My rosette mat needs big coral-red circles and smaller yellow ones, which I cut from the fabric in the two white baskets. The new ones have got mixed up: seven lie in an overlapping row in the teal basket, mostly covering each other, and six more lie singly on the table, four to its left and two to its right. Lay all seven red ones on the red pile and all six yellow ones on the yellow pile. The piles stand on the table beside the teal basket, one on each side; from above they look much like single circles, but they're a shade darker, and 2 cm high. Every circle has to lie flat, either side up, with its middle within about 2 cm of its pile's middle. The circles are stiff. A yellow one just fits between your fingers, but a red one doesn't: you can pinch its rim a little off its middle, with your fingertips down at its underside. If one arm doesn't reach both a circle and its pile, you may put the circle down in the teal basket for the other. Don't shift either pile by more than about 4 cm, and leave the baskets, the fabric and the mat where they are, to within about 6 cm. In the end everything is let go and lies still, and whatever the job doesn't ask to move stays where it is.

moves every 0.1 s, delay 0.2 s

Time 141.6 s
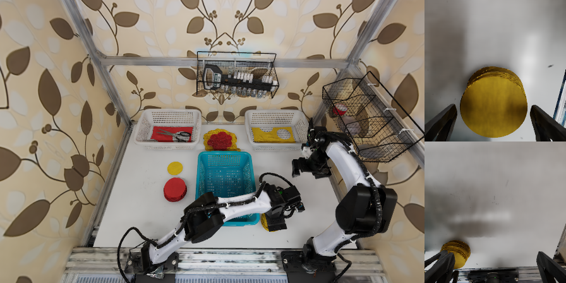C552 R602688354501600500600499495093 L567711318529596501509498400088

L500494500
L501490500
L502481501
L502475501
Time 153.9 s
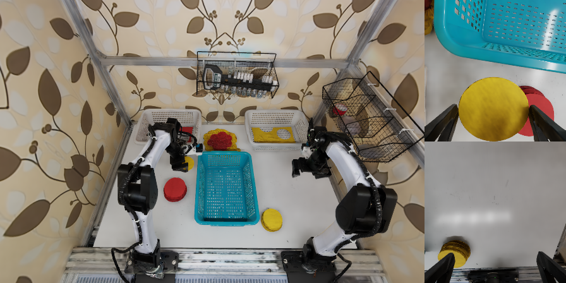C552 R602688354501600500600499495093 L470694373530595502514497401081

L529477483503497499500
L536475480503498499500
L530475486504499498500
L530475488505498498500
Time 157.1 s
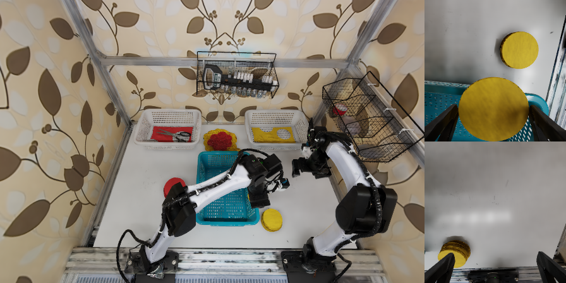C552 R602688354501600500600499495093 L550686330528596501509498400081

L531500486501498498500
L537503485502498498500
L528500490502497498500
L524508487501498498500
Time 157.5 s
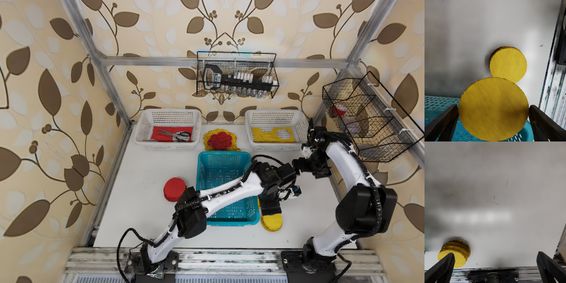C552 R602688354501600500600499495093 L559689324527596500508498400081

L520514487501498498500
L519513490502498497500
L514522495502498497500
L509523499502498497500
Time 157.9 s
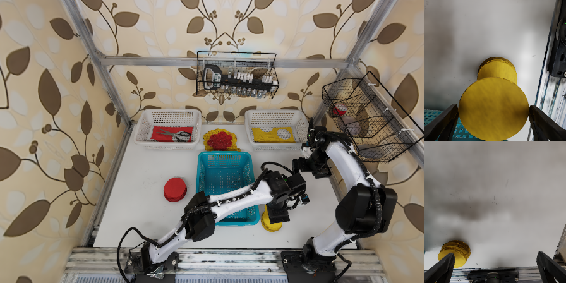C552 R602688354501600500600499495093 L565693319526596499507497400081

L509515501502498496500
L512504503503499494500
L515497505504499492500
L512497504504499493500
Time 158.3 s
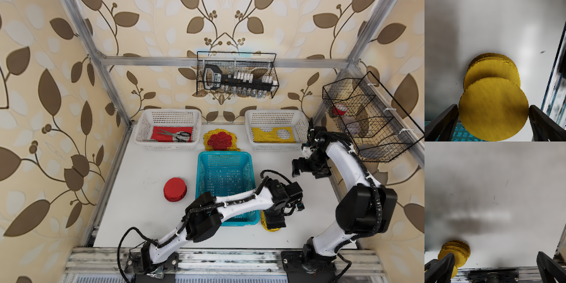C552 R602688354501600500600499495093 L564706317521598497509495400081

L510497502503499494500
L512493503503499493500
L513490504504499493500
L512490503504499493500
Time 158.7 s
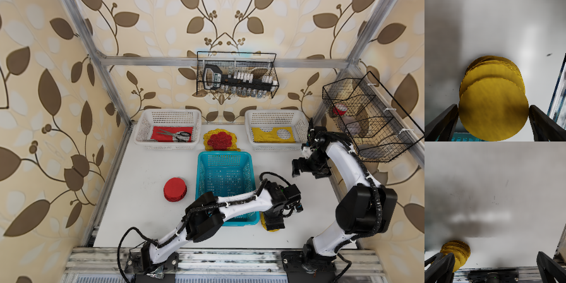C552 R602688354501600500600499495093 L564711317522597498509496400081

L511491502503500494500
L509492502503499495500
L508491502503499495500
L508492501502499495500
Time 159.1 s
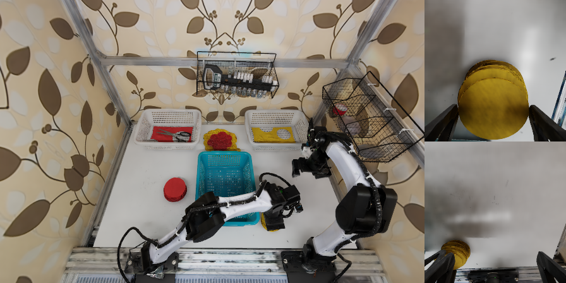C552 R602688354501600500600499495093 L565712317524597498509496400081

L507492501502499496500
L507492501502500496500
L507492501502500496500
L507492501502500496500
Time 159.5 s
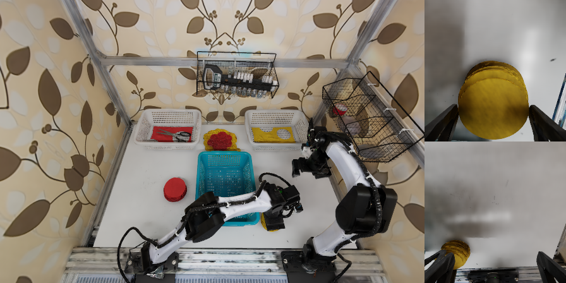C552 R602688354501600500600499495093 L566712317525597499509497400081

L507492500502500496500
L507492500502500496500
L507492500502500496500
L507492501502500497500
L507492501502500497500
L508486501502500497500
L508479501502500497500
L508479502502499497500
L508481502502500496500
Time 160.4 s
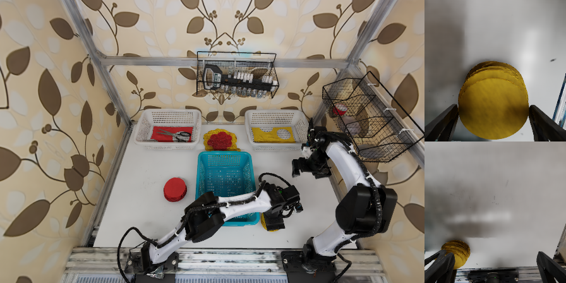C552 R602688354501600500600499495093 L566712317525597499509497400081

L506489501502500497500
L505494501
L505496501
L505499501
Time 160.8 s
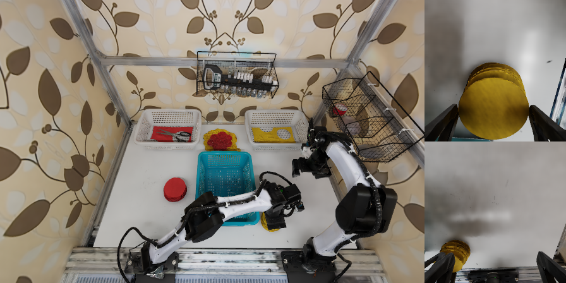C552 R602688354501600500600499495093 L566710318526597499509497400081

L506499501502500497500
L507497501502499497500
L507495502502500497500
L507494502502499497500
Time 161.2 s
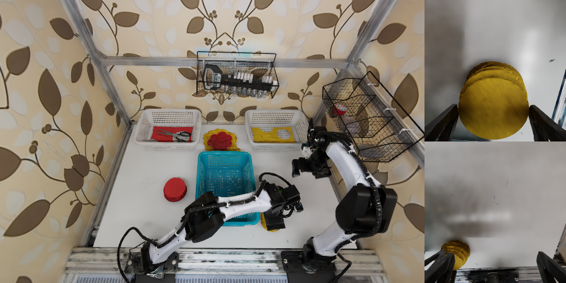C552 R602688354501600500600499495093 L566712318525597499509497400081

L507494502502500497500
L506494501502500497500
L506494501502500497500
L506494501
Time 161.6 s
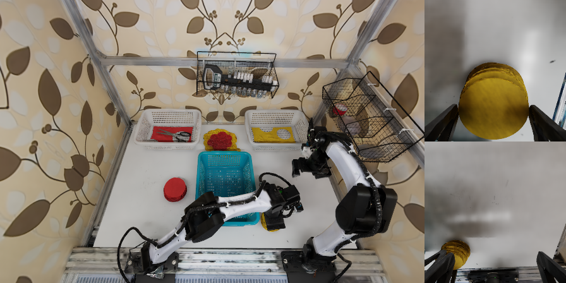C552 R602688354501600500600499495093 L566712318526597499509497400081

L506494501
L505494501
L503494501
L502495501
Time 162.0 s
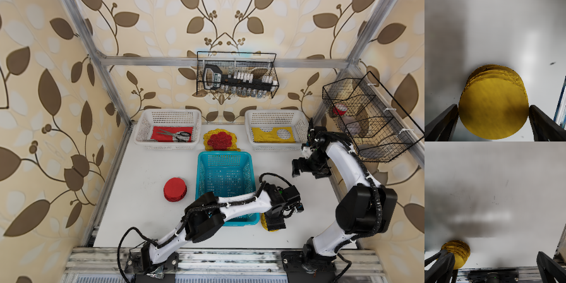C552 R602688354501600500600499495093 L567712318527596500508498400081

L502495501
L501495501
L501495501
L501496501
L501495501
L501496501
L501496500
L501496500
L501496500
L501496500
L501496500
L501496500
L501497500
L500498500
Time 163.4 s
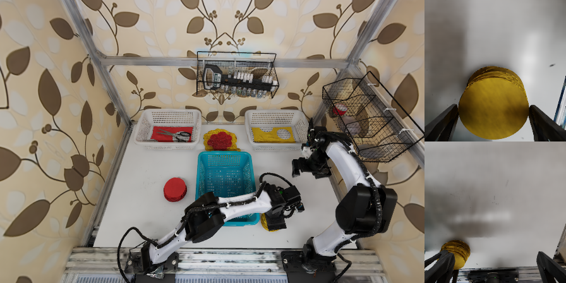C552 R602688354501600500600499495093 L567712318528596501509498400081

hold
hold
hold
hold
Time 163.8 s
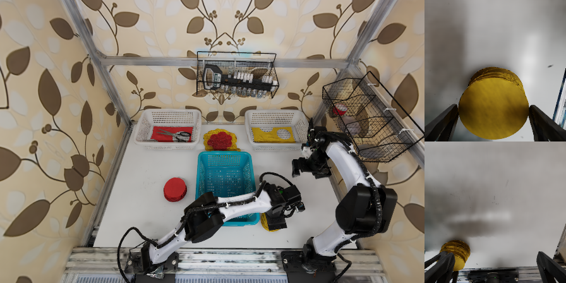C552 R602688354501600500600499495093 L568711318529596501509498400081

L499501500499500501514
L498500499499500501512
L498499499499500501508
L498500498
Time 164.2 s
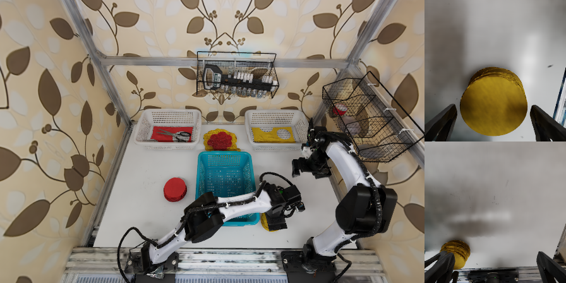C552 R602688354501600500600499495093 L568710318529596501509498400088

L498496499
L499491499
L500478499
L499468498
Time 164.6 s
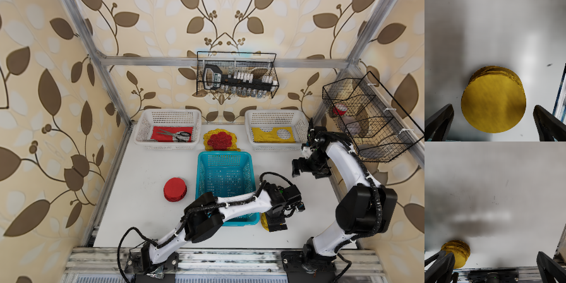C552 R602688354501600500600499495093 L567710318528596501509498400092

L498462498
L494463497
L491481496498500505500
L489500495497500506500
